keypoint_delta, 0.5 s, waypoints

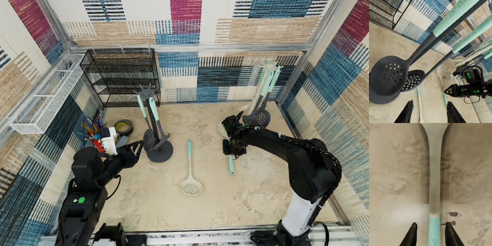R 220 751 418, 2 98 21, 100 -1 -5, 32. L -174 521 320, 47 27 84, 73 -66 -20, 40. Camera 795, -1 78 63, 100 1 0

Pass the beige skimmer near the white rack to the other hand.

R502529500501502501510499500 L500500500503497499497503501
